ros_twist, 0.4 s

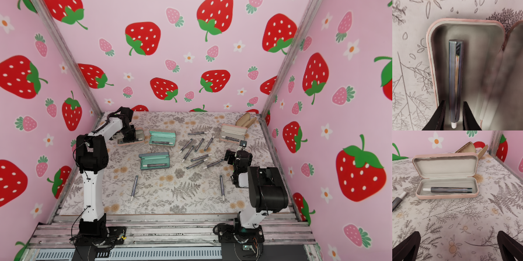R 390 -346 67, 89 -19 -42, -23 -97 -4, 96. L 512 277 28, 25 4 -97, 95 19 25, 22. Camera -148 -78 893, 65 -3 -76, -2 -100 3

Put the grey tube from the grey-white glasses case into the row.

right_twist: {linear: {x: 0.000, y: 0.000, z: 0.000}, angular: {x: 0.00, y: 0.00, z: 0.00}}
right_gripper: {position: 0.096}
left_twist: {linear: {x: 0.003, y: 0.000, z: -0.019}, angular: {x: 0.00, y: 0.02, z: 0.00}}
left_gripper: {position: 0.022}
